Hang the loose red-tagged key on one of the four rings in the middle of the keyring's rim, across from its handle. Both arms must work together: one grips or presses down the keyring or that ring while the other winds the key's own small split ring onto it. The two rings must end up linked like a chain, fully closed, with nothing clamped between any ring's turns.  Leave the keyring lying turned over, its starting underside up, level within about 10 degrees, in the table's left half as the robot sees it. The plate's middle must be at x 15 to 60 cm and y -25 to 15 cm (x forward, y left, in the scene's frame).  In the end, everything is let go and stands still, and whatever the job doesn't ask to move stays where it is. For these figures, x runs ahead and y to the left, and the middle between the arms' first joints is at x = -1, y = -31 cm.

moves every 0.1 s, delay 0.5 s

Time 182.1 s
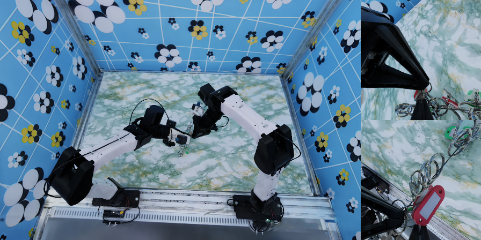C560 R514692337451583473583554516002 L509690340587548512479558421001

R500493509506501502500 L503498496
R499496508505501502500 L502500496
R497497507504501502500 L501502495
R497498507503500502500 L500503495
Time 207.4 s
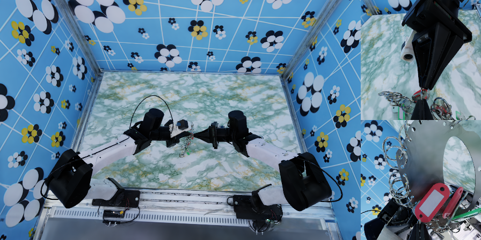C560 R515692340405529512512570430002 L509690340587545519514514402001

R502498500519494493500
R502499499521494492500
R503498499521494491500
R503498499521493490500
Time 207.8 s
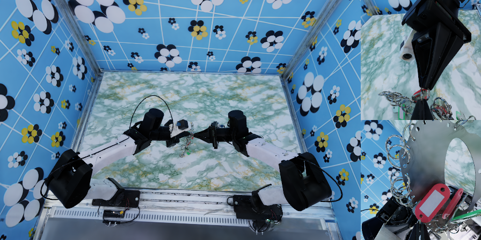C560 R515691340405529512515575435002 L509690340587545519515514402001

R503498499521492489500
R504498499521492489500
R504499499521491488500
R505499499521491488500
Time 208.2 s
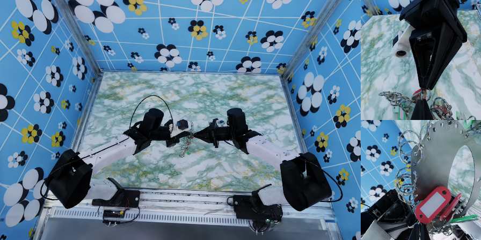C560 R515691340407535509526584452002 L509690340587544520515514402001

R505499499520490487500 L500502499
R505500499519489487500 L499503499
R505500500518489486500 L499504499
R505501500518488485500 L499505499
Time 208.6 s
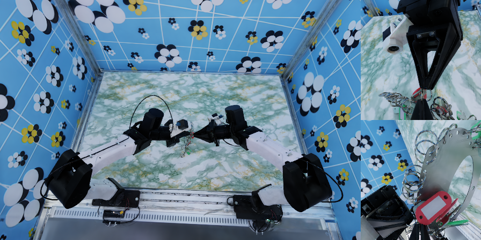C560 R515691340410543508539587471002 L510689340588544520515515402001

R505501500518488485500 L499505499498500502500
R505501500517487484500 L499505499498500502500
R505501500515488483500 L499505499498500502500
R505500500512489483500 L499506499498500502500
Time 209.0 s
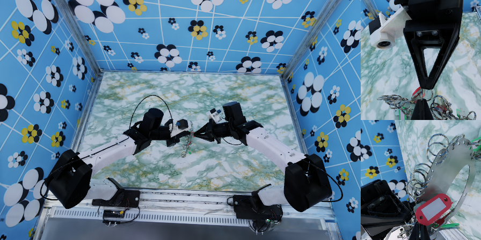C560 R515690339415552506551585488002 L510689340588543520514516402001

R505500500509493482500 L499505499
R505499500506496481500 L499505499
R505499501504498480500 L499505499
R505498501502499480500 L499505500
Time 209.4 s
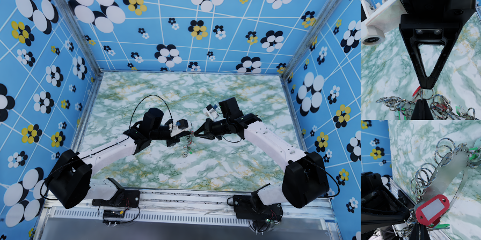C560 R515689339423563504563577507002 L510688340588543520514515402001

R504498500501500486500 L500503500
R505498501502501492500 L500502500
R505499501502502496500
R504499501501502498500
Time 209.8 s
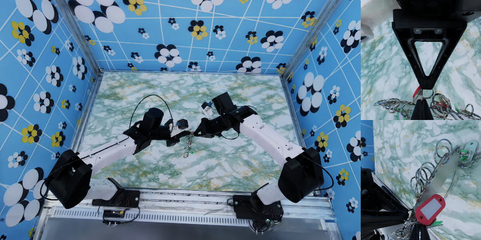C560 R515689339436576502576563516002 L510689340588544519514514402001

R504499501
R504498501
R503498500
R503498500
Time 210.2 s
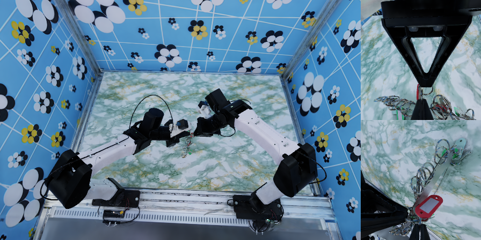C560 R515689339444583501581555517002 L509689340587545519514514402001

R502498499
R502497499
R502498499
R502498499
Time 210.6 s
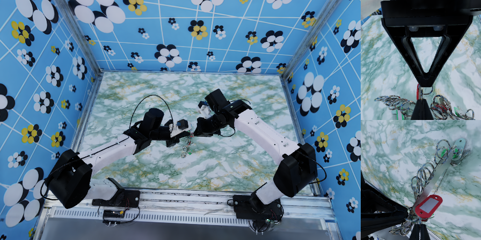C560 R515689339444583501582555518002 L509690340587545519514514402001

R502498499
R502498499
R501499499
hold
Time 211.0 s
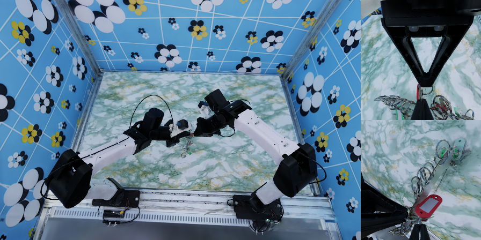C560 R515689339445583501582554517002 L510690340587545519514514402001

hold
hold
L499502501
hold
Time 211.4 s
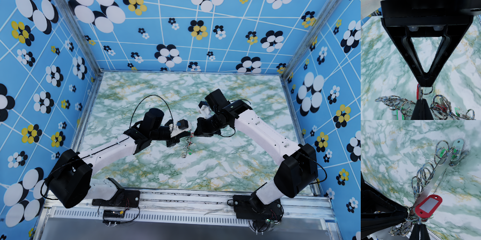C560 R515689339445583502582554517002 L510689340588544518514514402001

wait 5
R500500499498498499500 L499501500503502501500
R500500499496497498500 L499501500506504502500
R499500499495496498500 L499501500509506503500
R498503499493494498500 L498503501510506504500
R497504500493494499500 L497504502509506505500
R496504500493494500500 L497504501509506505500
R495503499493495501500 L498503501508505504500
R494503499493495501500 L498502501508505504500
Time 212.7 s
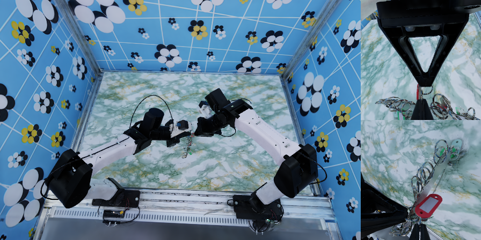C560 R516688338446584500583553517002 L510688339589543517510519402001

R494503499494496502500 L498502501505504503500
R494503499496497502500 L498501501502503502500
R495504500497497502500
R495504501497498503500 L499498500
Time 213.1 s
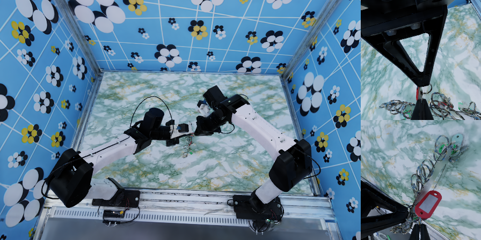C560 R516688339449586494584551517002 L510689340589543517503530405001

R495504501497498503500 L499498500
R495504501498498502500 L500497500
R496503501 L500495501
R497501500 L501494502
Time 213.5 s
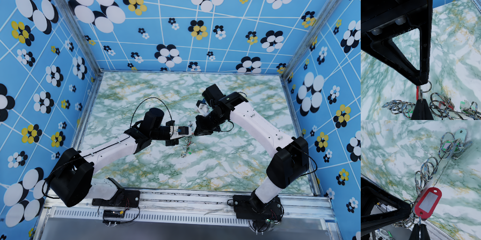C560 R515688338449586492584552517002 L510690340588544516500534406001

L502493501
L503493501
L503493501
L503494501
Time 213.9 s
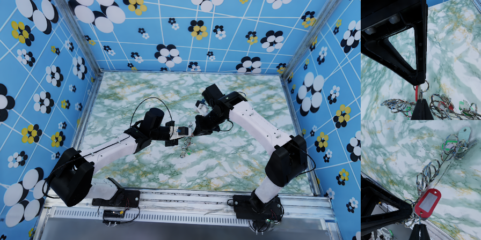C560 R514689339448585490583553518002 L509691339587546515500532405001

L502494501
L502495501
L502495501
L502495501
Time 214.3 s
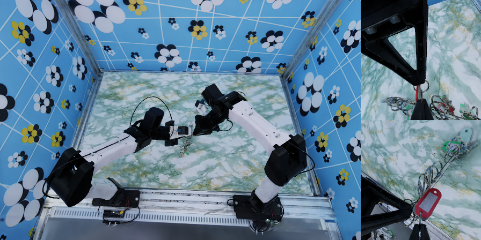C560 R514689339448585489583553518002 L509691339587547515499531405001

L502496501
L502497501
L501497501
L501498500
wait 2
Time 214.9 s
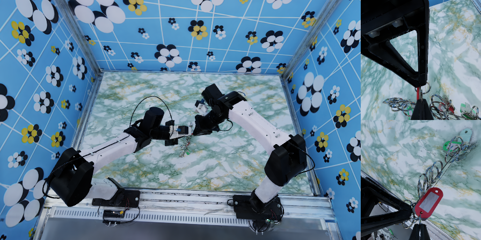C560 R514689339448584489583553518002 L509691340588546515499532405001

hold
hold
R500501500499500500512
R500501500499500500512
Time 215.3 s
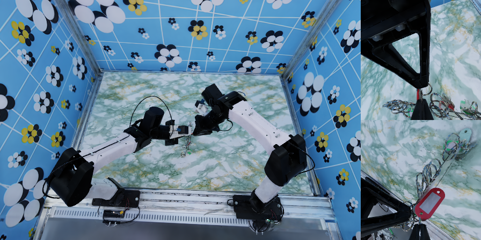C560 R514689339448585489583553518002 L509690340588545515499533406001

R500501500499500500508
hold
hold
hold
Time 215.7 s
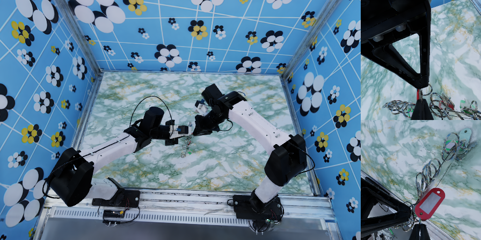C560 R514689339448584489583554518009 L510690340588545515500533406001

R503495501
R505491502
R507487503501500500506
R509485504501500500506
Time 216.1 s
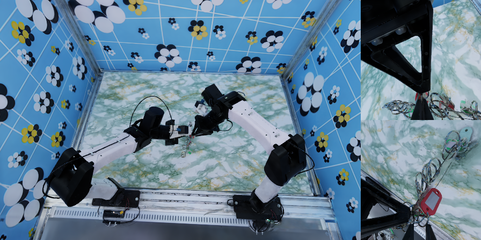C560 R514689338448584488583554517012 L510690340588545515500533406001

R507490502
R505494500
R503498498
R502498499
R502498500
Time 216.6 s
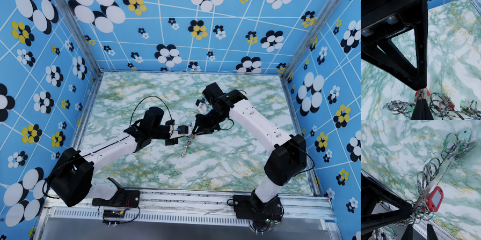C560 R515686339447584489582554518018 L510690340588545515500533406001

R502498501
R501498501
R500498501
R500498500
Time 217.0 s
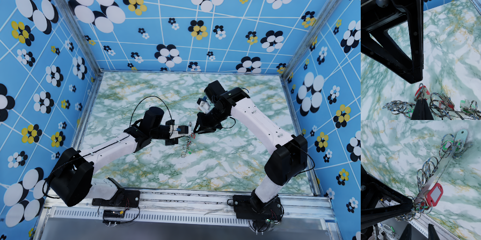C560 R516685339448585488583553518018 L510690340588545515500533406001

R500498500
hold
hold
hold
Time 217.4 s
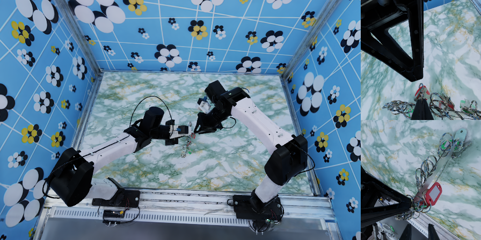C560 R517685339448585488583553518018 L510690340588545515500533406001

hold
R501496501 L499501500495496499500
R503493501 L499500500491493498500
R504493501 L499501501489492498500
R505493501 L498501502488490497500
R505493499 L498500501487489497500
R505493499 L499500501488490497500
R503496499 L499500500486489496500
R503499498 L499501500483487495500
R502500498 L499501500482486495500
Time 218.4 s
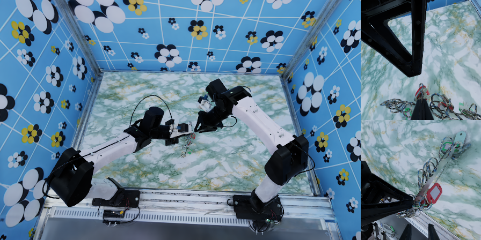C560 R517683340448584489583554518018 L510690340588545516505525403001

L499500501481485495500
L499500501481485495500
L499500501480484494500
L499500501480484494500
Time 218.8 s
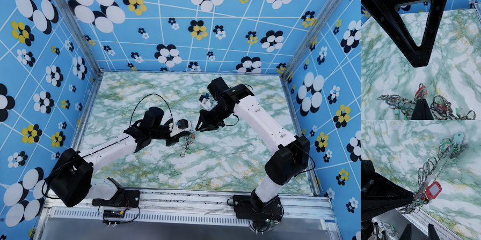C560 R518682340448584489582554518018 L509690340587545518515511402001

L498501501480484494500
L498500502481484494500
L498500502481484494500
L499500502486488496500
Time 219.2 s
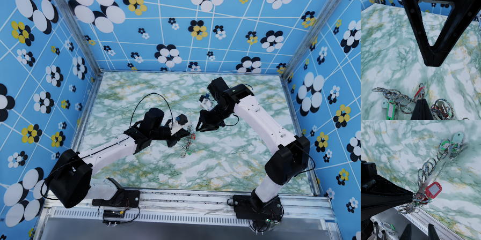C560 R519682340448584489583554518018 L509690340586546521529489405001

L499500501492492497500
L499500501496495499500
L499500501499497499500
hold
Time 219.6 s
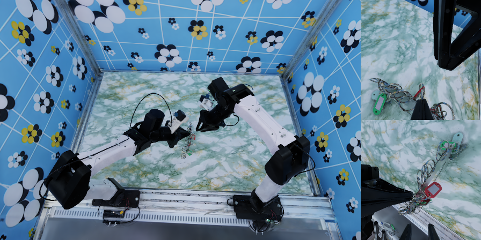C560 R519682340448584489583554518018 L509690340585547524541470414001

hold
hold
hold
hold
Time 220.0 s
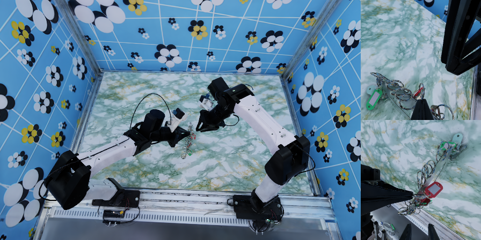C560 R519682340448584489583554518018 L509690341585547524544464417001

hold
hold
hold
hold
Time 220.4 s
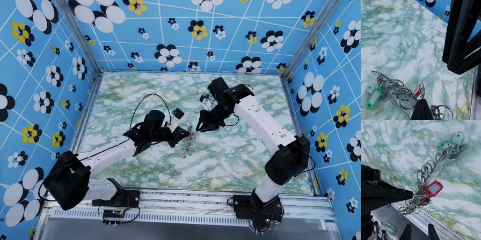C560 R519682340448584489583554518018 L509690341584547526545464418001

hold
R501501501494505502495 L500500499505503502500
R501502503489510504495 L500500499510506503500
R502504504484514506493 L500500499514510504500
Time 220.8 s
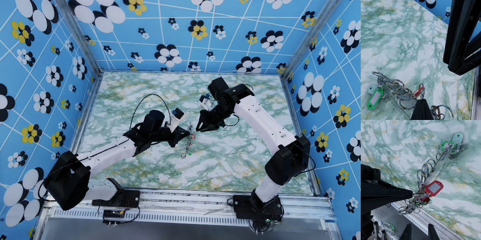C560 R519681340448584489582554518018 L509690341585547526545465418001

R501507503481516506500 L500500499517512505500
R499508503479517507500 L500500499518513505500
R497509503479517507500 L501500498519514505500
R496510503479517507500 L502500498519515505500
R496511504479517507500 L501500498519515505500
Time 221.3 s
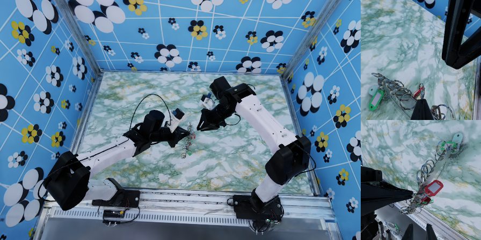C560 R520681341444582488581558509011 L509690341585546526543470415001

R495511504479518508500 L501501499518515505500
R495511504479518508500 L501501500518515505500
R494510504479518508500 L501502500516514504500
R494507504480518509500 L501502500514512504500
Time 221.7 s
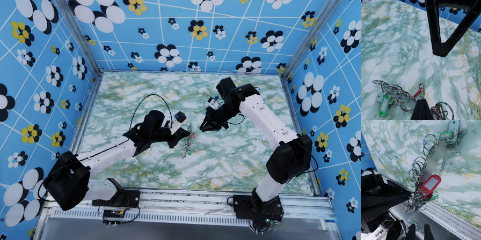C560 R522682341435574483576563482009 L509690340586545524532490406001

R493504503481518509500 L501502501509509503500
R492502502482518509500 L501502502505506502500
R491500502482518509500 L501503502502505501500
R490500503482518510500 L501503502500504501500
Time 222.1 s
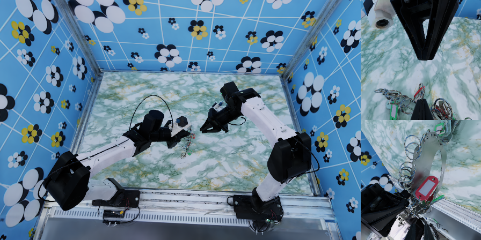C560 R522686342427566481567562460009 L509689340587545522522506403001

R490501504482518510500 L501503502499503501500
R489502505481518510500 L501503502499503501500
R488500507487513507500 L501501502
R487498508493508505500
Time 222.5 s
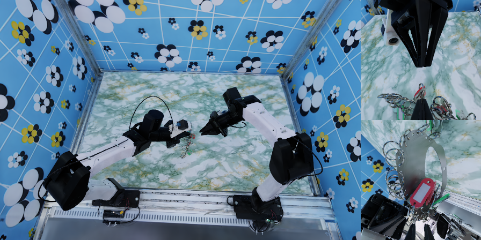C560 R521689341420557483554557438009 L509689339587544521517514402001

R489496507498504504500
R492497504499502503500
R494498501 L499503499
R494499500 L499502500
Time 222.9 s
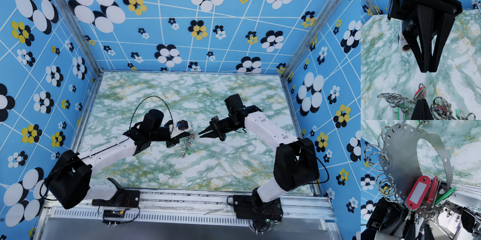C560 R520691339413548488537547420009 L509690340587545520515515402001

R495499499
R495499499
R496500499
R497501499
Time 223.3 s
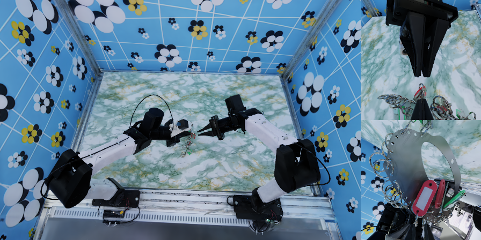C560 R519691342412546491533547418009 L510689340588545519513515402001

R499501499
R500502500
hold
hold
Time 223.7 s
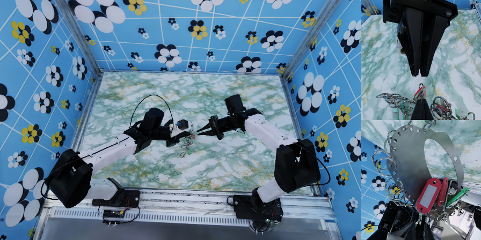C560 R518690342411545491532547418009 L509690340587545518513514402001

hold
hold
hold
R498502500
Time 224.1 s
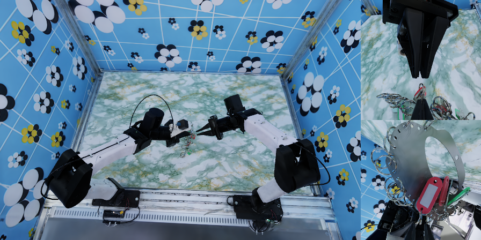C560 R518690342411545491532547418009 L510690340587545518513514402001

R497503499
R496504499
R495505499
R495504500
R495504500
R497504501
R498504502
R500503502
R500503502
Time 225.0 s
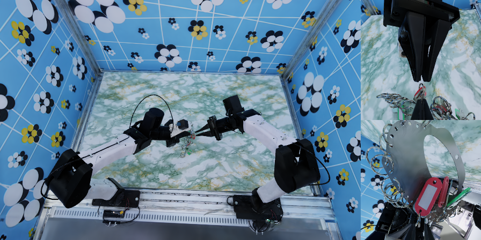C560 R516690341411544490533547418009 L510690340587545518513514402001

R500503502
R500503502
R500503502
R500503501
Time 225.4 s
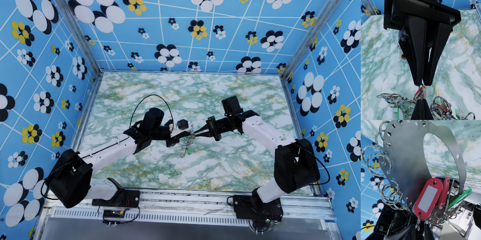C560 R515691341411544490532547418009 L510690340587545518513514402001

R500503501
R500503501
R500503501
R500502501
